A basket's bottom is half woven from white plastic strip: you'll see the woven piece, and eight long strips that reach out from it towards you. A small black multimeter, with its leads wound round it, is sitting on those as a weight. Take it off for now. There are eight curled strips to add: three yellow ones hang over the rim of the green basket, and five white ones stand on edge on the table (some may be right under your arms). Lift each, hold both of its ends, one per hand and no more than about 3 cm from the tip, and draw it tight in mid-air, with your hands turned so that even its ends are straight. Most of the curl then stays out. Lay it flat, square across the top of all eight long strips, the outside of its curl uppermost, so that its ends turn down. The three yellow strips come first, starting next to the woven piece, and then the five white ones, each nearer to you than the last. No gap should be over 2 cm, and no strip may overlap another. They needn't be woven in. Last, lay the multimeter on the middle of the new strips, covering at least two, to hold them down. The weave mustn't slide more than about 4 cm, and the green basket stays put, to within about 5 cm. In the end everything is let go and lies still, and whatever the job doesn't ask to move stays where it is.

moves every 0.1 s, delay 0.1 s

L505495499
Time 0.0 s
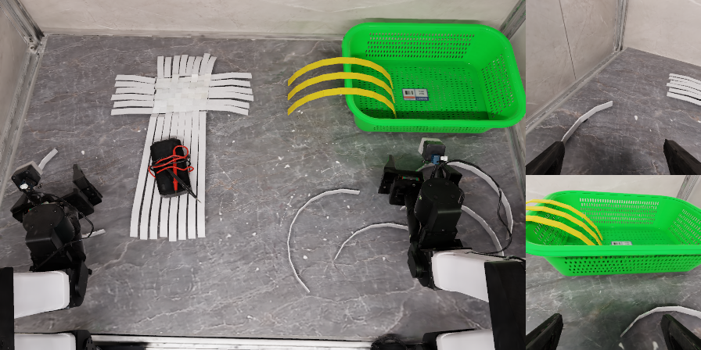C566 R579697342515535592599494487089 L399696336460528587589491544089

L510491498
L517487498496501499500
L521487498493502498500
L527491498488502497500
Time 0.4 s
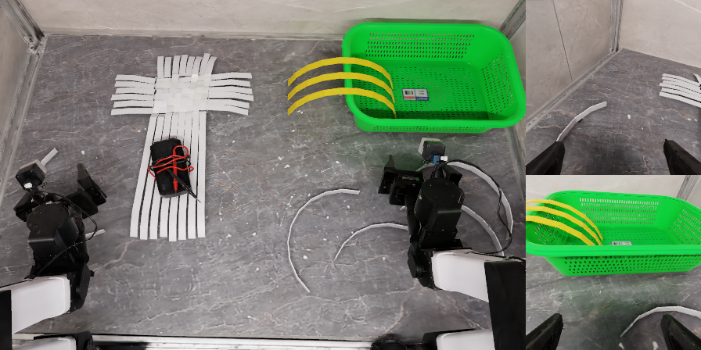C566 R579697342515535592599494487089 L404691336463528589591491541089

L531496497484501497500
L541504495479501496500
L545507492477501497500
L553509492474500497500
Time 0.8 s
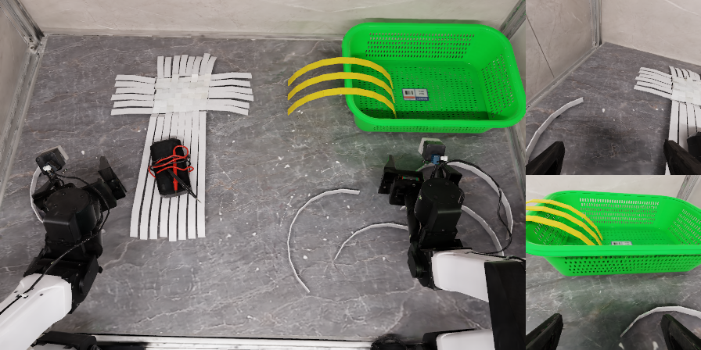C566 R579697342515535592599494487089 L420688338472540587594492534089

L556510492474499498500
L559511494473499498500
L558514494472499498500
L548518495471500498500
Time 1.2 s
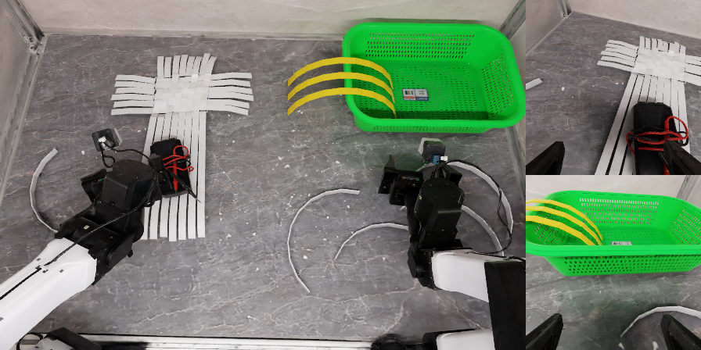C566 R579697342515535592599494487089 L441688340480558579596495528089

L541520497471501498500
L522521495475501498500
L509520493479501499500
L499514490486500500500
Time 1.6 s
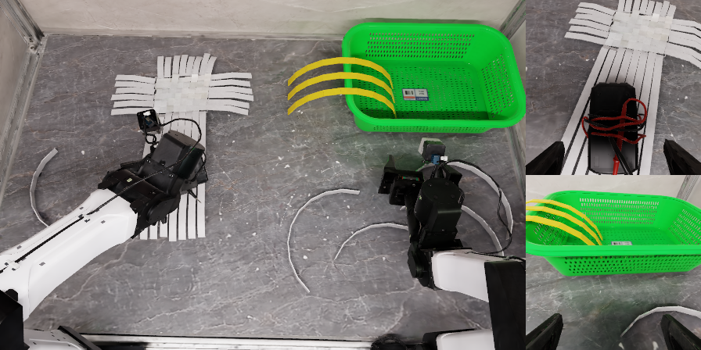C566 R579697342515535592599494487089 L456693342485577562597499525089

L498508493491499500500
L497503496495499500500
L498500499497499500500
L498499500
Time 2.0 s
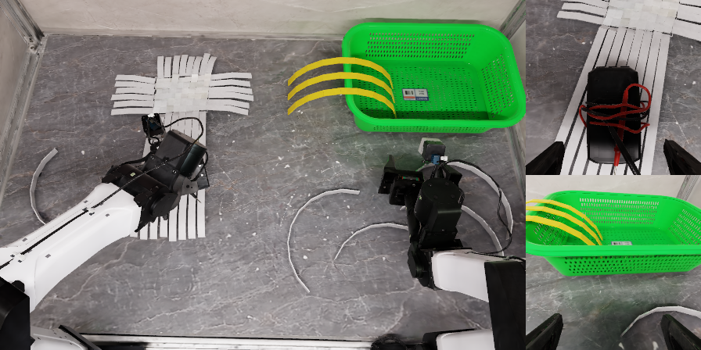C566 R579697342515535592599494487089 L455696340486581557597500525089

L498498501
L498498501
hold
hold
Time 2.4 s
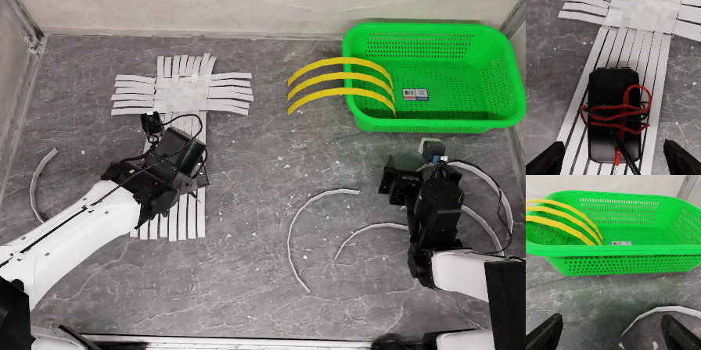C566 R579697342515535592599494487089 L455695340485581556597500526089

hold
hold
hold
hold
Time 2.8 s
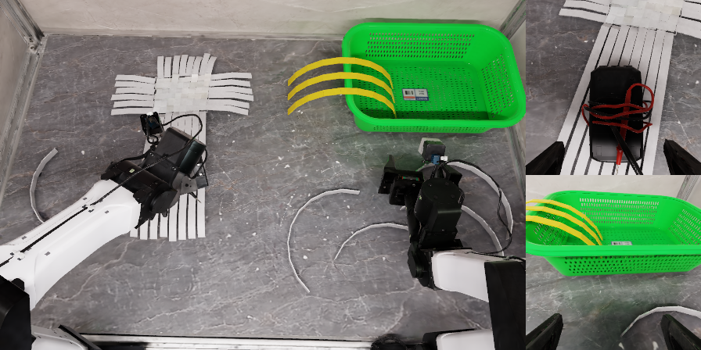C566 R579697342515535592599494487089 L455696340485582556597501526089

L499514504
L498529507
L498539508
L498545506
L500533504
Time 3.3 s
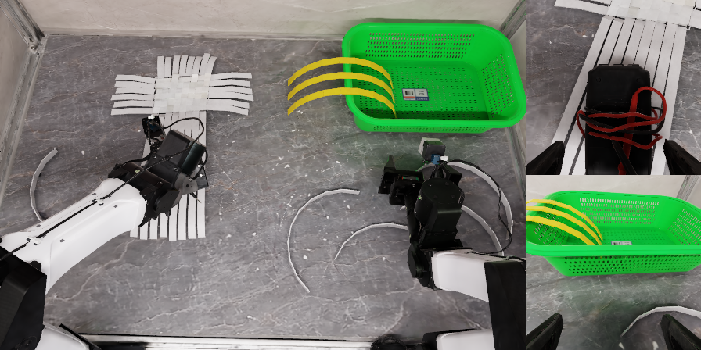C566 R579697342515535592599494487089 L453706341483583554596502528089

L502521505503502499500
L503507505504502498460
L504500505503502499460
L500487504503502499460
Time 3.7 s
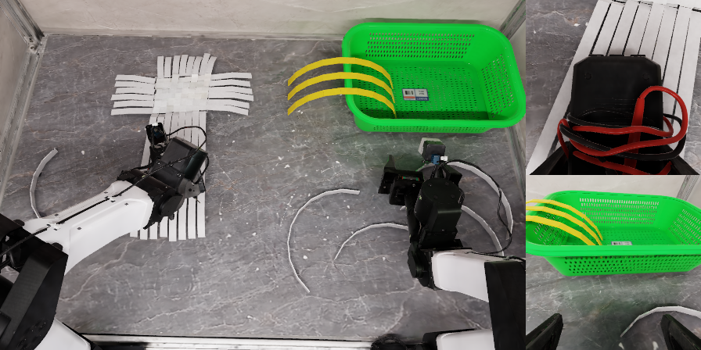C566 R579697342515535592599494487089 L454709343484582555596500527067

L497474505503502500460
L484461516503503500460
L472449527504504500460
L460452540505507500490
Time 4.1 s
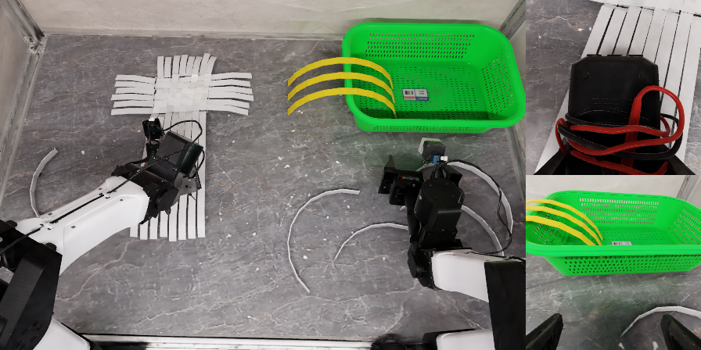C566 R579697342515535592599494487089 L451706345484583554596501527067

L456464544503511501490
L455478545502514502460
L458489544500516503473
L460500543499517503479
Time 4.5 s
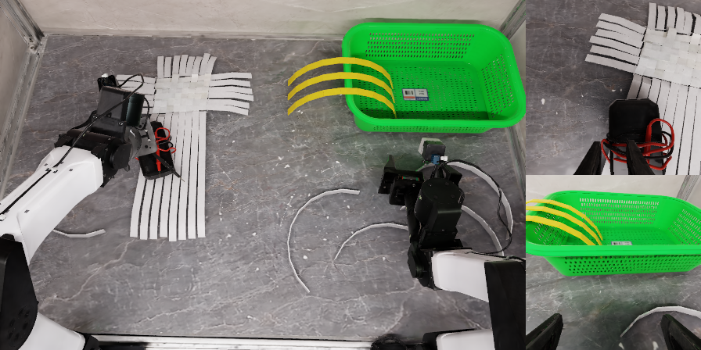C566 R579697342515535592599494487089 L431693362486580558597498526004

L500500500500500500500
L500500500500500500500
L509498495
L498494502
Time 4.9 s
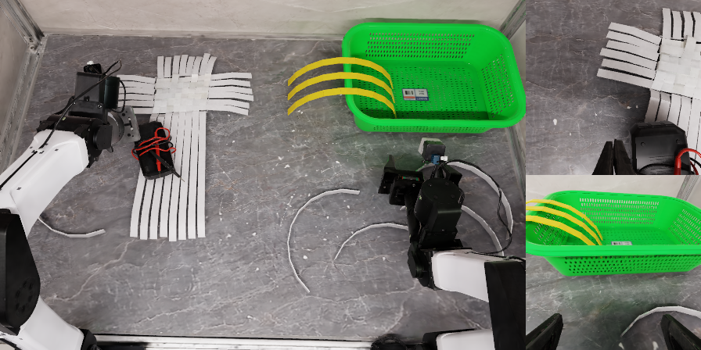C566 R579697342515535592599494487089 L428695365487582556597499523000

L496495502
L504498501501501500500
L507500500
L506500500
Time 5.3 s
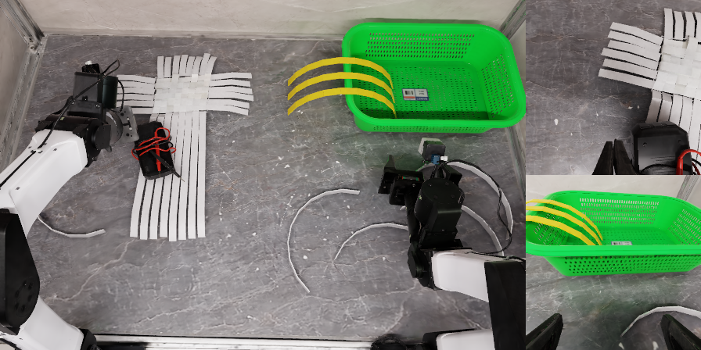C566 R579697342515535592599494487089 L427695365486582556597499525000

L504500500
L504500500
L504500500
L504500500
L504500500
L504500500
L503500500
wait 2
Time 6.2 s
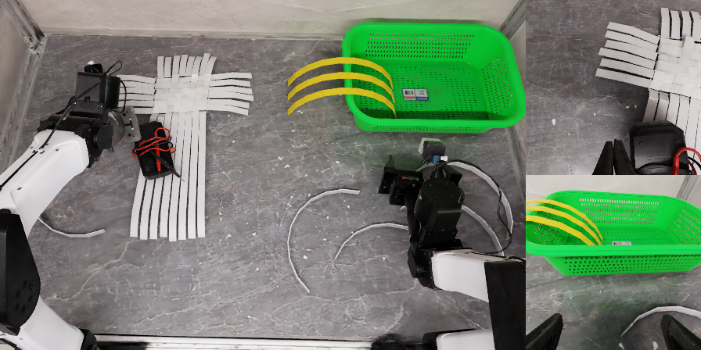C566 R579697342515535592599494487089 L428695365487582556597499524000

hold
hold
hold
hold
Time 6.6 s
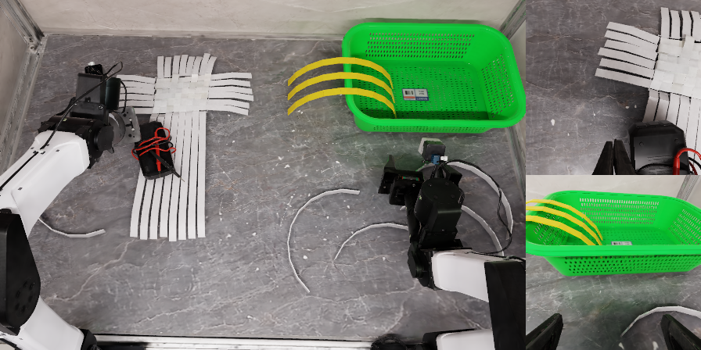C566 R579697342515535592599494487089 L428696365487581557597499524000

hold
L504492494499500500540
L509484488499499500540
L524481473499498500540
L537478461500496500540
L542489457500495500540
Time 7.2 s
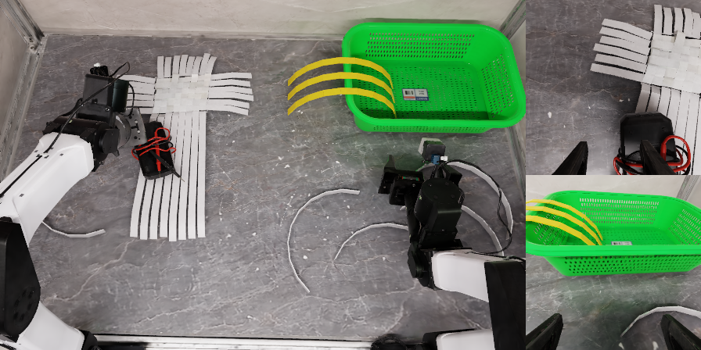C566 R579697342515535592599494487089 L435692360487581557597499523064

L538503459499493501524
L518515474498491501507
L503518487498491502500
L494510497499493502500
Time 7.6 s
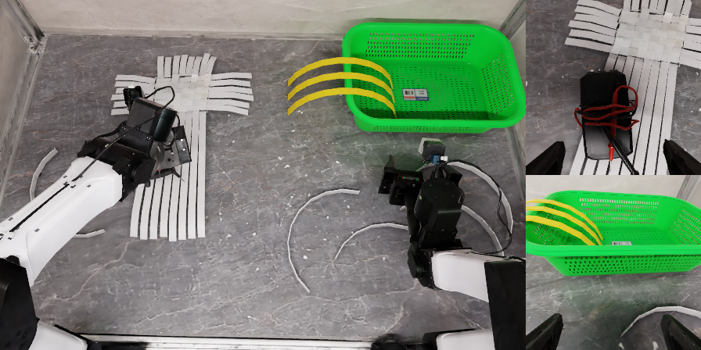C566 R579697342515535592599494487089 L448693350487581557597498525088

L492506501499495502500
L494506501499497502500
L495506500498498501500
L495506500498498501500
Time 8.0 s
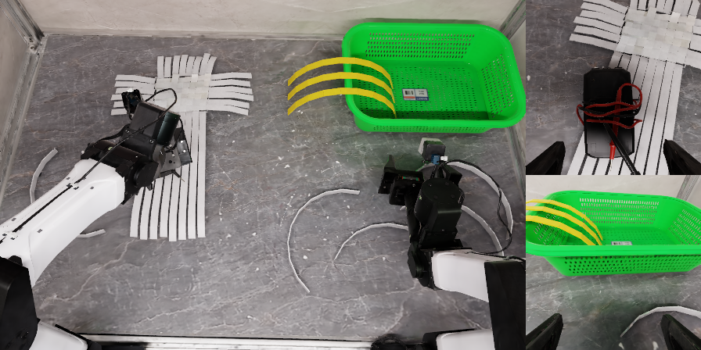C566 R579697342515535592599494487089 L447693350485580557596498528088

L496506500498498502500
L496506500
L496503500
L497500500
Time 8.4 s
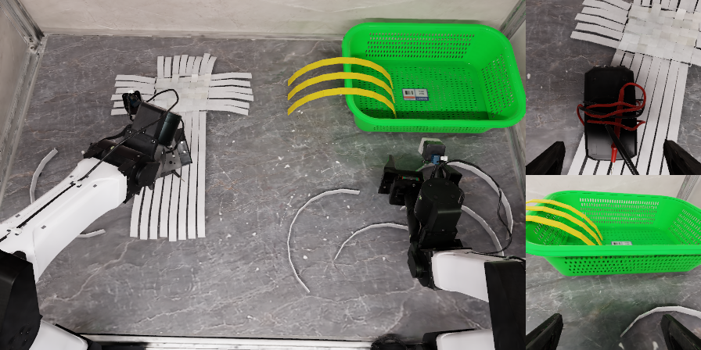C566 R579697342515535592599494487089 L447695350483581556596500529088

L498499500
hold
hold
hold
hold
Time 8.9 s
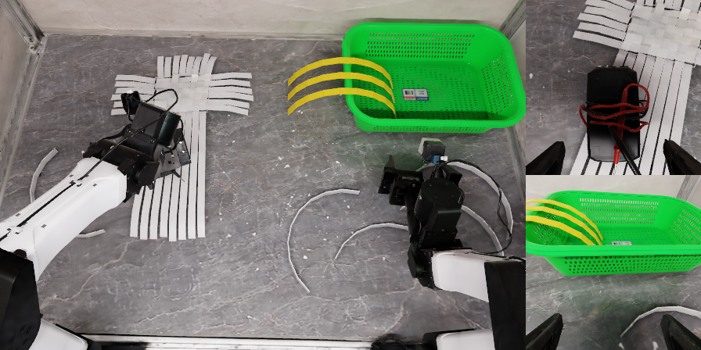C566 R579697342515535592599494487089 L446695350482581556596501529088

hold
L501498501
L501498501
L498506504501499499500
L496513508501498499500
L494523511
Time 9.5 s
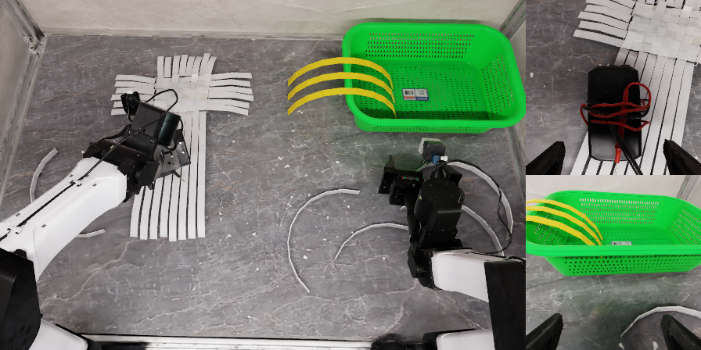C566 R579697342515535592599494487089 L445696351482581555595501530088

L493532511501497499500
L495534508
L498532506
L501522505
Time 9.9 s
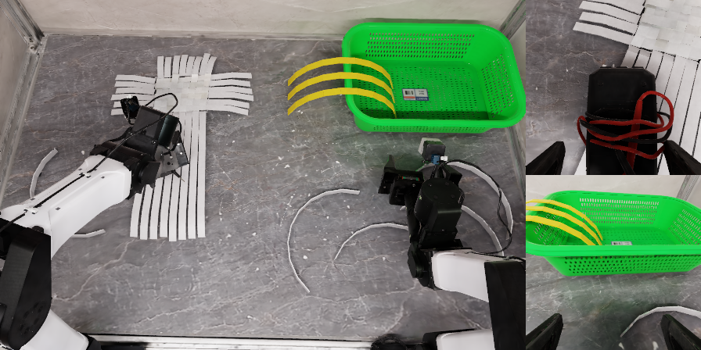C566 R579697342515535592599494487089 L443706353480582553594502533088

L502515504
L504508503502502499460
L506507500501502499460
L502490502501502499460
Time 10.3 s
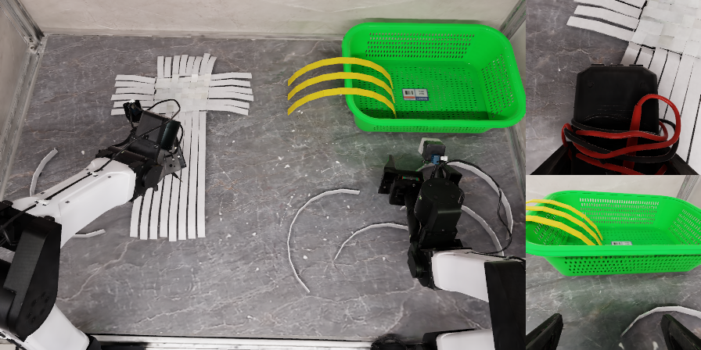C566 R579697342515535592599494487089 L443708354480581555594500533067

L498474504501501499460
L485460514501504499460
L475448525503506498460
L462452536504510498490
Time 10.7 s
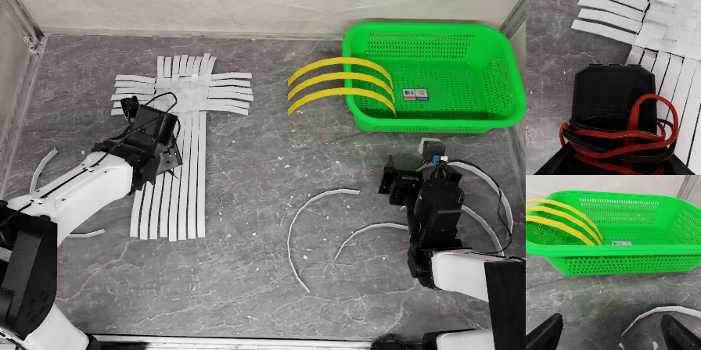C566 R579697342515535592599494487089 L439703357480583553594502533067

L458462540503514499490
L458475542502518500490
L460486544501520500490
L462497545500520500490
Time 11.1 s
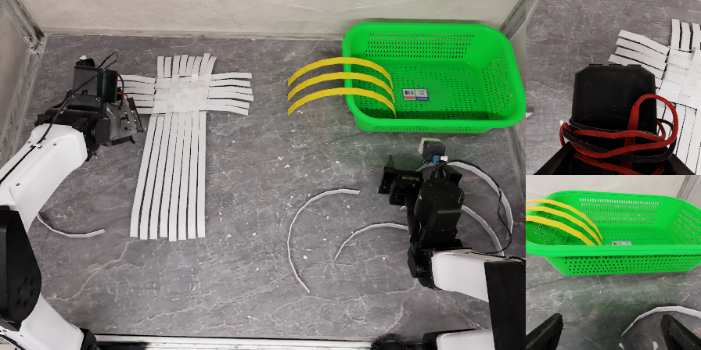C566 R579697342515535592599494487089 L420693370484581556596500528067

L463501546500520500490
L464503547502520500490
L465504548503521499490
L466510547504521499490
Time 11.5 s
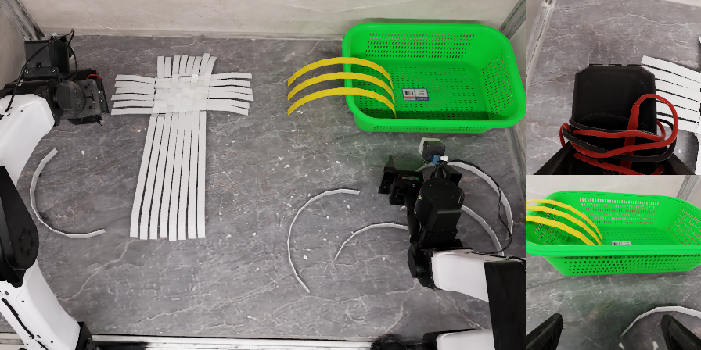C566 R579697342515535592599494487089 L404697384489583555599502517067

L467515547504521499490
L473524542504518499490
L478530539504515499490
L490527527504511499490
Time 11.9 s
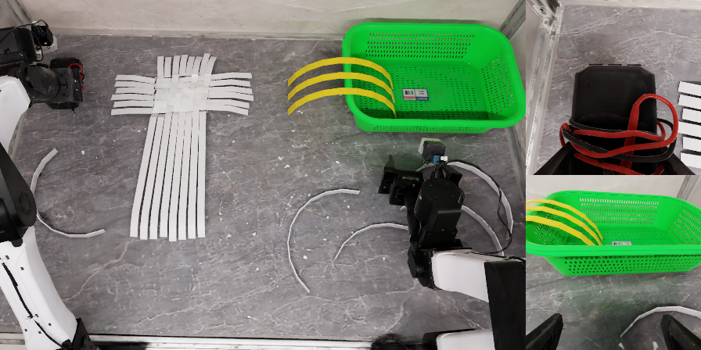C566 R579697342515535592599494487089 L389707396495583556600502506067

L499520520504509499490
L505507514505508499490
L505501514506506499490
L506501512506505499490
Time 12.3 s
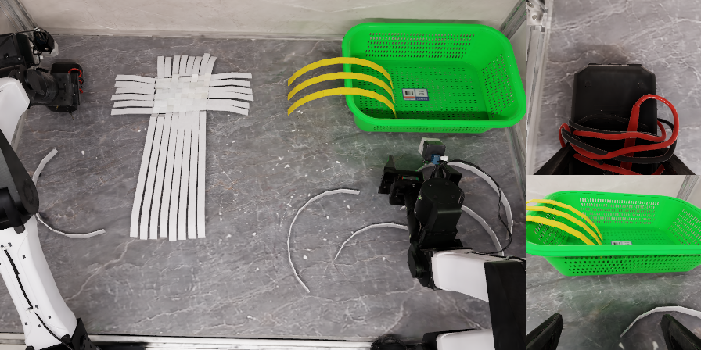C566 R579697342515535592599494487089 L387713398497583555600502502067

L507500510505505498490
L507500509504505498490
L507500509504505498490
L508500509504505498490
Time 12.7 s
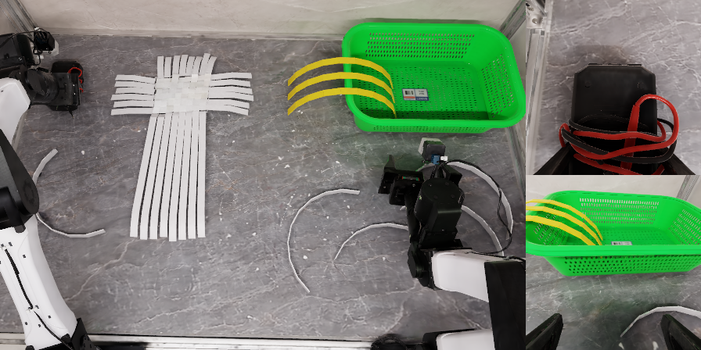C566 R579697342515535592599494487089 L388713399498583556600501501067

L506500508504504499490
L504499505503503499490
L502500503
L501500502
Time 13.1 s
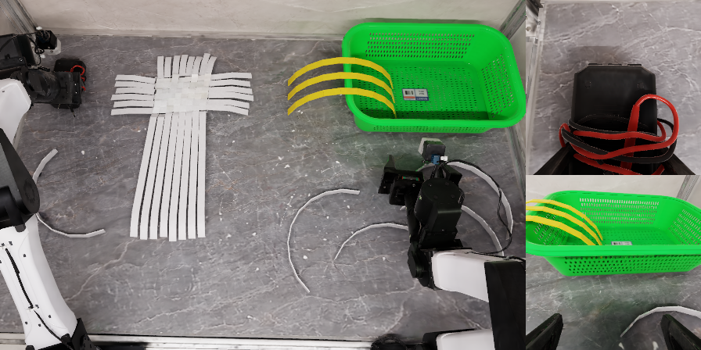C566 R579697342515535592599494487089 L389713401501581559600500498067

hold
hold
hold
hold
L499500499500499500523
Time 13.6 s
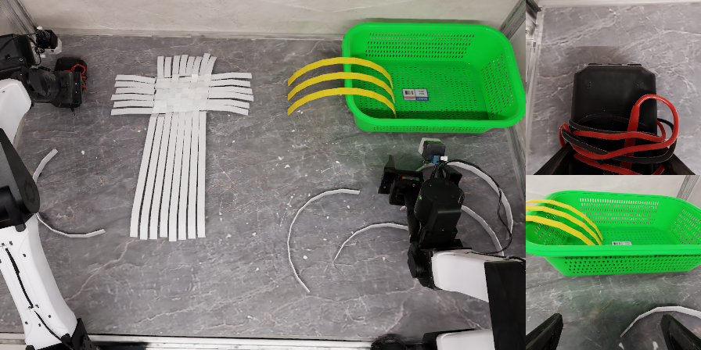C566 R579697342515535592599494487089 L389713401501581559600500498067

L499500499500499500523
L499500499499499500521
L500502497
L500502497
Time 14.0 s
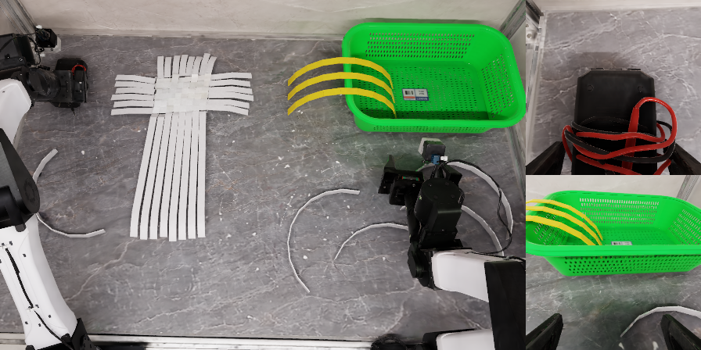C566 R579697342515535592599494487089 L389712402501580560600500498088

L500502497
L504496495497500500500
L508488495497501500500
L504469493
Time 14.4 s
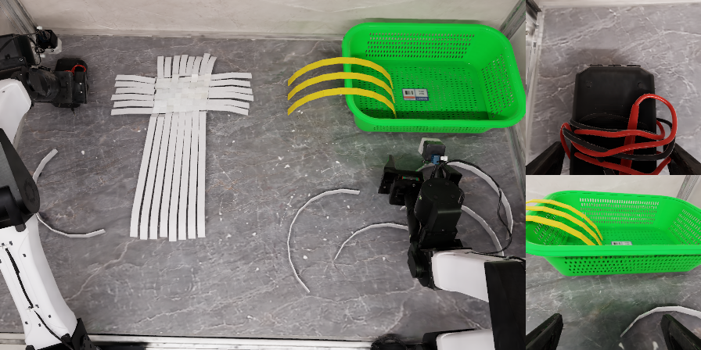C566 R579697342515535592599494487089 L389713400502581558600500498088

L501449493
R492491494500496497460 L516450490503500502500
R484482487500492494460 L533456485506500502500
R468464484502486488460 L555464478510501504500
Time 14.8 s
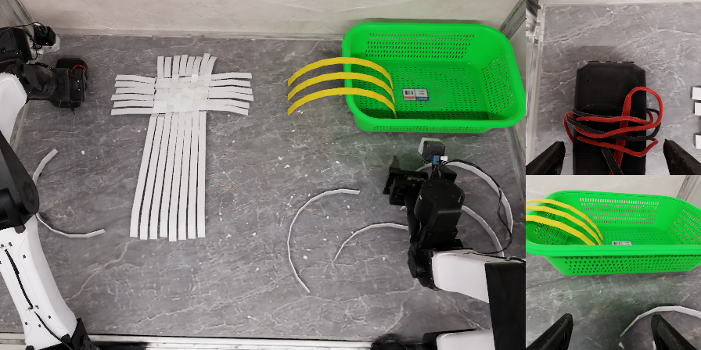C566 R578695341513534593599493488050 L392707397502583556600499497088

R456455483503481482478 L570470479515501505500
R448460484501478478488 L574474482519500505460
R447466488499478475500 L572471487522499505460
R456477498499479474500 L567467491523497504460
